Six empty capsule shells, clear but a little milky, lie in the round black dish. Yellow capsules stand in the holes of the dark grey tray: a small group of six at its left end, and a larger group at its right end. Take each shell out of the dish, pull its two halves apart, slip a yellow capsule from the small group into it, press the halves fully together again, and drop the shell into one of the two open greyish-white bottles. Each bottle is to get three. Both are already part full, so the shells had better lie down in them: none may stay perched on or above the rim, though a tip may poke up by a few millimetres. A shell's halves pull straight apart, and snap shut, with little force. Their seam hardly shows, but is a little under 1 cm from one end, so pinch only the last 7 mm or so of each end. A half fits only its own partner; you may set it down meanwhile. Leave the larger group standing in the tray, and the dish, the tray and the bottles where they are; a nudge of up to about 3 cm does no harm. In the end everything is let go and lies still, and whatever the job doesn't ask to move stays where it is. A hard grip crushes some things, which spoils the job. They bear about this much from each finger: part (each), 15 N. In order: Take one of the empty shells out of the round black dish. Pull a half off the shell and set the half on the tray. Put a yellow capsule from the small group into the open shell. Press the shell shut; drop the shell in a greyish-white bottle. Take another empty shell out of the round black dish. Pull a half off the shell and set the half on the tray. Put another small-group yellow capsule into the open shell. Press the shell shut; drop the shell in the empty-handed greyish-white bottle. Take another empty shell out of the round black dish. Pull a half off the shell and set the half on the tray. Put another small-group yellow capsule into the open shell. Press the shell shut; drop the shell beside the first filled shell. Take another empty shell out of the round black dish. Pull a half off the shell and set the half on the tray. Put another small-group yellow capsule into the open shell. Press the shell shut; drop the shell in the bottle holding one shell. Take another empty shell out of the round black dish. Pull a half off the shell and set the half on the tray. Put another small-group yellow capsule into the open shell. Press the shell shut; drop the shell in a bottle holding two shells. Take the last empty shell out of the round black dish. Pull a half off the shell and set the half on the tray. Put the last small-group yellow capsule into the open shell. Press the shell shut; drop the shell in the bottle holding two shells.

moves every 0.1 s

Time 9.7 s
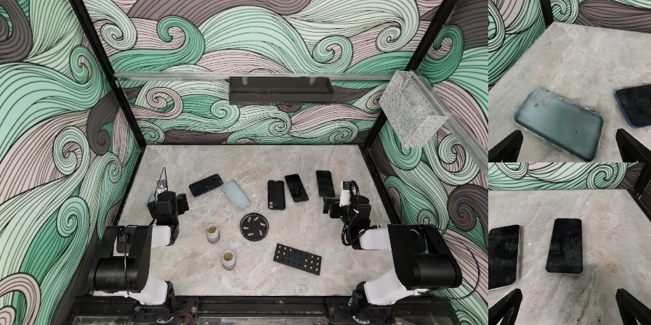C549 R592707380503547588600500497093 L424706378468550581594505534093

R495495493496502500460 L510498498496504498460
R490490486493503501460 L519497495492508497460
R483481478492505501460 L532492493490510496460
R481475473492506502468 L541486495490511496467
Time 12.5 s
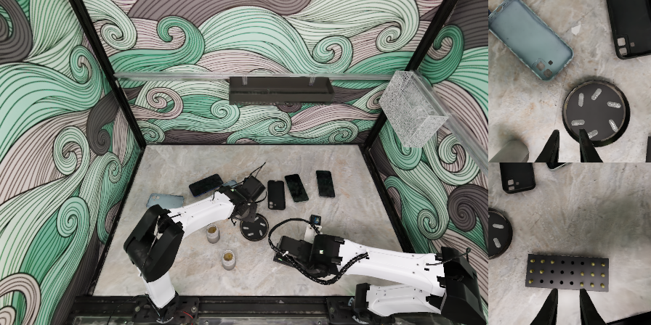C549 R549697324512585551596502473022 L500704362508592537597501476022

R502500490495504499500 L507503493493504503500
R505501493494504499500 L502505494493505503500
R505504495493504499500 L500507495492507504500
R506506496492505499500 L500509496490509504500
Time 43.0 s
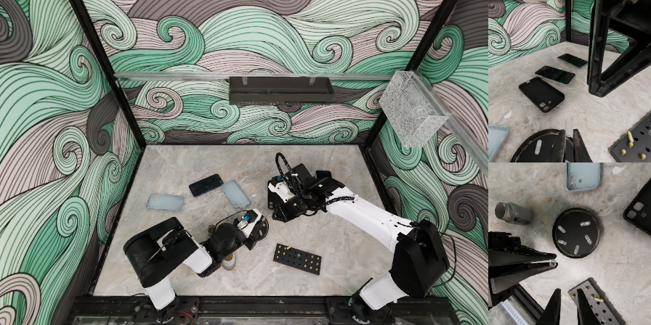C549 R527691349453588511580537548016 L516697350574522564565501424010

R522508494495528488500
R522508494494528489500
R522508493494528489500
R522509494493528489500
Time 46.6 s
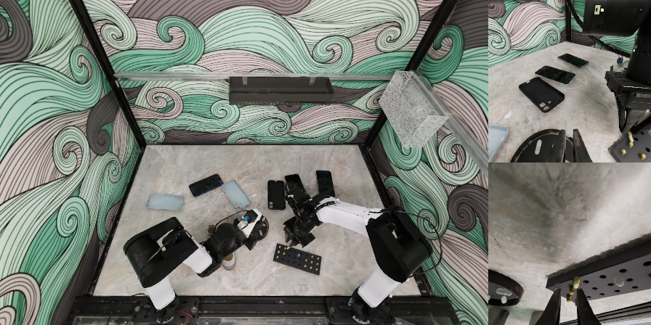C549 R541719337475596488556505418016 L516697350574522564565501424010

R503500501
hold
hold
hold
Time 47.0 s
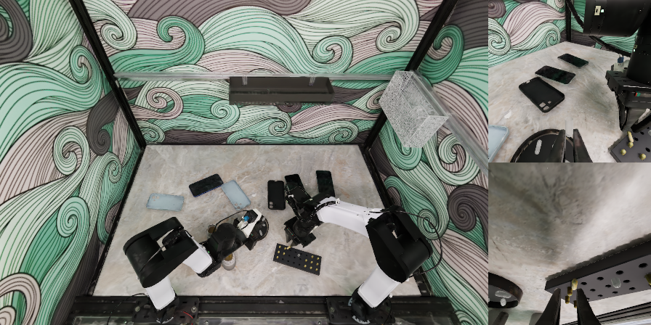C549 R542719337476596488556504417016 L516697350574522564565501424010

hold
R500503499499501499500
R501505497499502498500
R501505497499502498500
R501506497498502498500
R501507497498501498500
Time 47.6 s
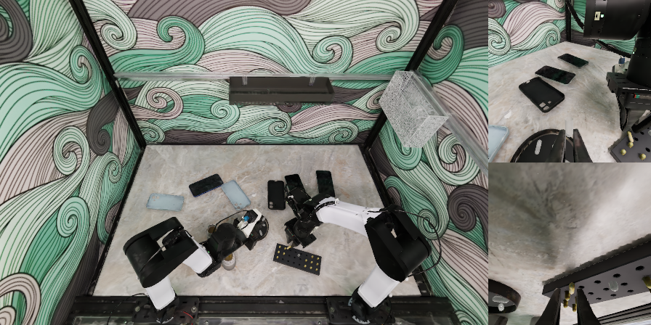C549 R542720337477597488555503416016 L516697350574522564565501424010

R501508497497500498500
R500506497
R499505497
R499503498499500499500
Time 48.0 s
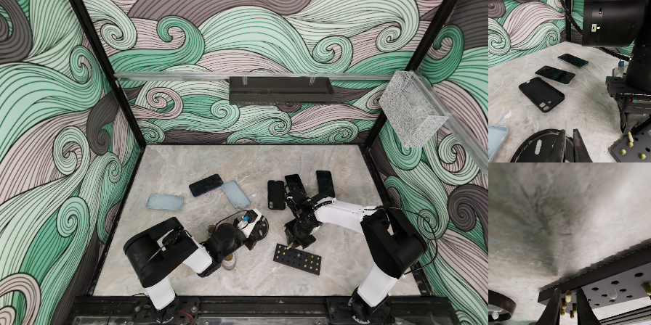C549 R543722336479597486555499416016 L516697350574522564565501424010

R499503498
R499503498
R499503498
R499503498
R499503498
R499502499
R500502499
R500502499
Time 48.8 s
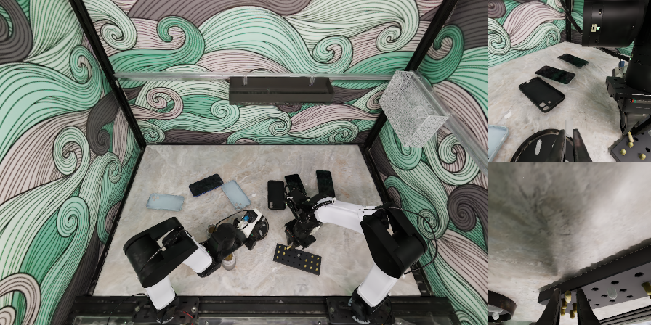C549 R543722336479597486554499416016 L516697350574522564565501424010

R500502499
R499502499
R500502499
R500502499
R500502499
R500502499499500500490
R499502499499500500490
R499502500
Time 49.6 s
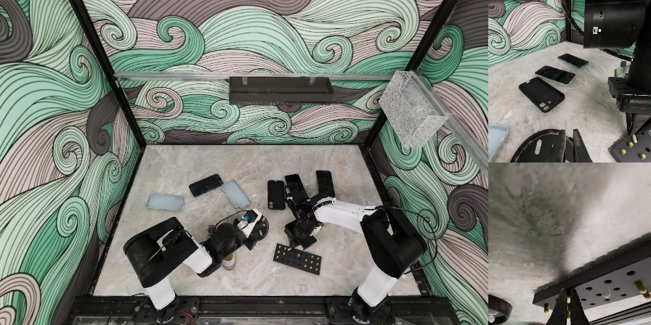C549 R544722335480597484554497416004 L516697350574522564565501424010

R497502503
R497502503
R497502503
R497502503
R497502503
R497502503
R497502503
R497502503
R497502503
R497502503
R497502503
R498502503
R497502503
R497502503
R497502503
R497502503
R496498504503499502500
R495494506504499503500
R494486508507499505500
R492478511510499507500
R492478511510499507500
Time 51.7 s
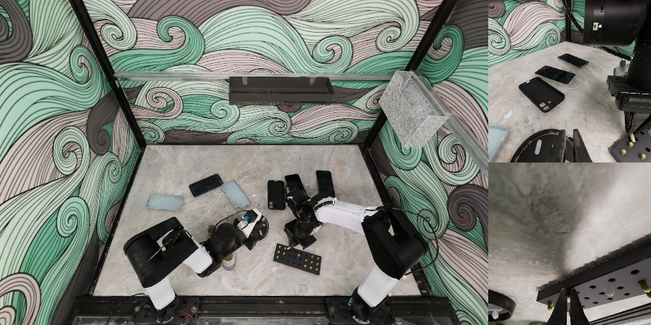C549 R543720336478597486554500416004 L516697350574522564565501424010

R493481509508499506500
R496487505506499504500
R497490503504499503500
R497490503504499503500
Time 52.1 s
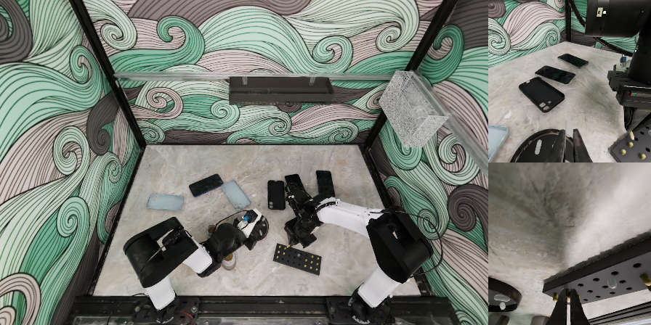C549 R543719336477597488554503416004 L516697350574522564565501424010

R497489504504499503500
R497490504504499503500
R497493502503499502500
R498497501
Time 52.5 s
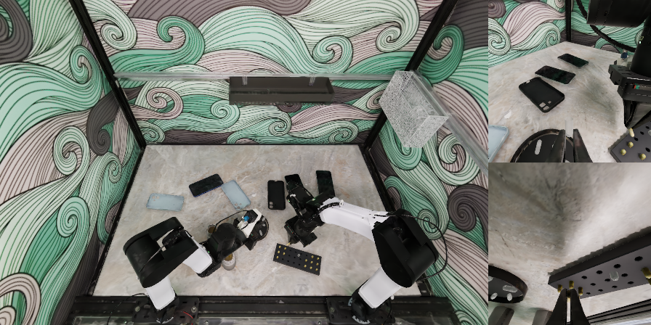C549 R542716337475596492554507416004 L516697350574522564565501424010

hold
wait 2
R500496500504494496500
R500491500509488492500
R500486500513483489500
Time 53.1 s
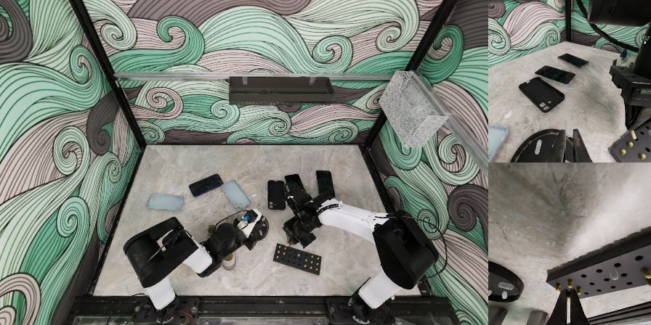C549 R541716336479598494560508421004 L516697350574522564565501424010

R501482503516482488500
R503480507518482489500
R504481508518482489500
R505481508519483489500
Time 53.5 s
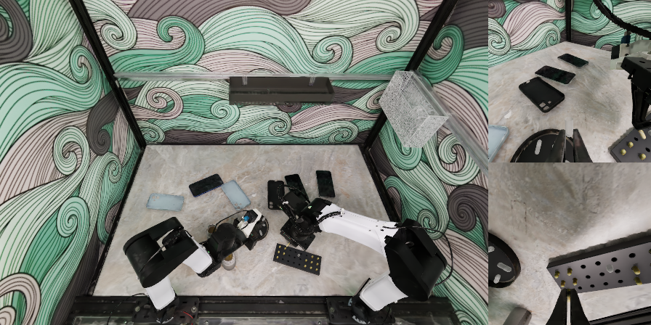C549 R540711335486599505574513434004 L516697350574522564565501424010

R505481508520482489500
R505482507520483491500
R506483507520483491500
R507486507521483492500
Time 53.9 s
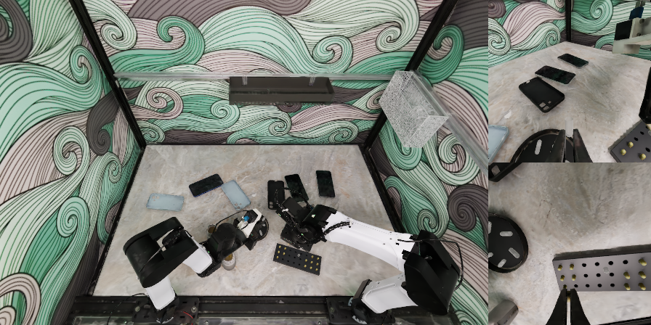C549 R540706335491597521586518453004 L516697350574522564565501424010

R505486508522483493500
R503484510523484496500
R500482512523484497500
R498482513523484499500
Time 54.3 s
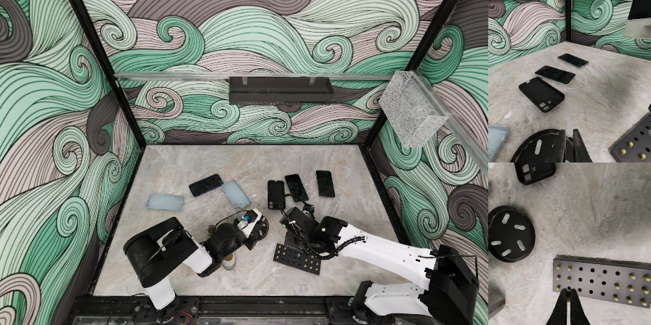C549 R542702334489592537594521474004 L516697350574522564565501424010

R496482513523484500500
R495481513524484501500
R493479514524484503500
R491478515524485505500
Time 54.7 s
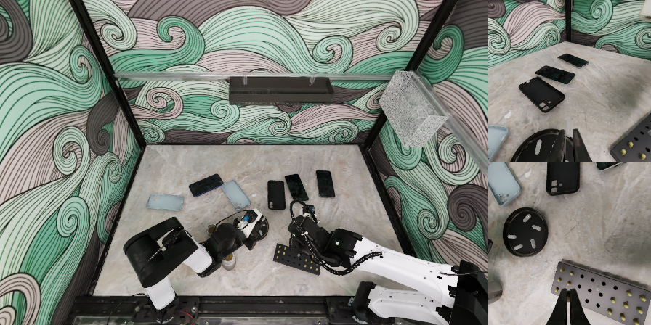C549 R542699334479583552597525498004 L516697350574522564565501424010

R489478515524485506500
R486478515523485507500
R484477515523484509500
R481477516522484511500
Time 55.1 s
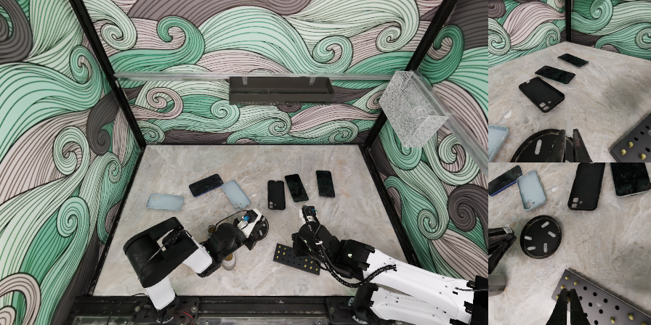C549 R541696335467571562594528519004 L516697350574522564565501424010

R479477516522484513500
R476476516521484515500
R475475515521483516500
R473473515520483518500
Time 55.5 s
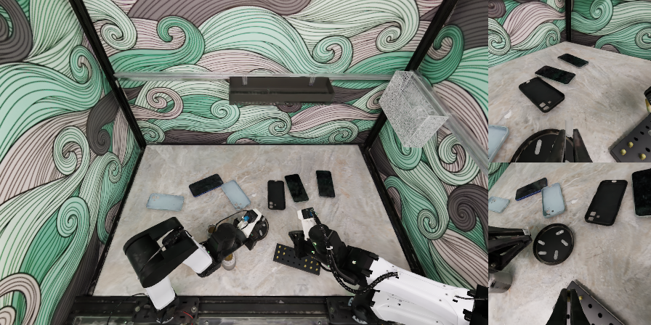C549 R539697337454561565589531534004 L516697350574522564565501424010

R473470515520482520500
R472469515520482521500
R472469514520482522500
R472469512519481523500
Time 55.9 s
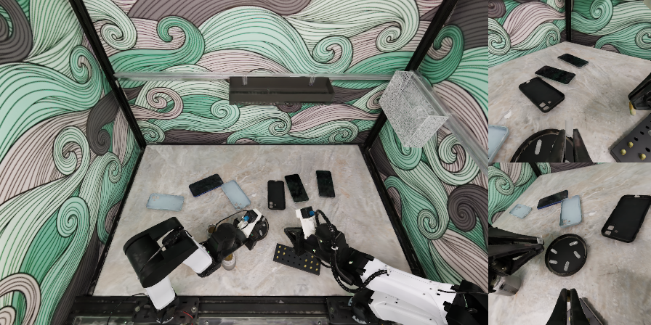C549 R535698341437546563578538551004 L516697350574522564565501424010

R473465512520481524500
R473462512519483524500
R475460510519485523500
R479460508517488520500
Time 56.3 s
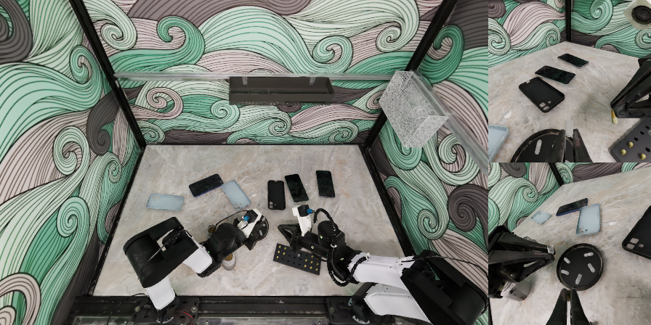C549 R530698344424532556565544562004 L516697350574522564565501424010

R483462507516491517500
R486465507513493514500
R487471508511494512500
R490474508509496510500
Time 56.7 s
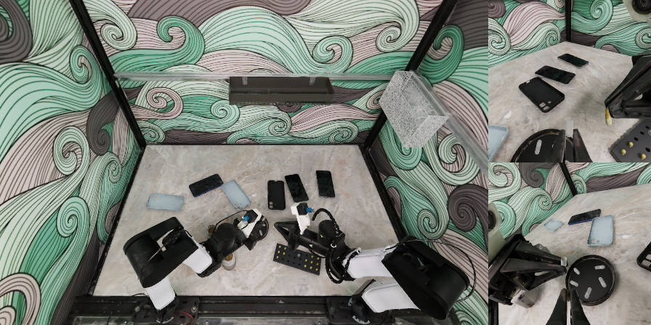C549 R527695345418523553557545569004 L516697350574522564565501424010

R491475509508497509500
R491474510508498509500
R492475510507499508500
R493478509506499507500
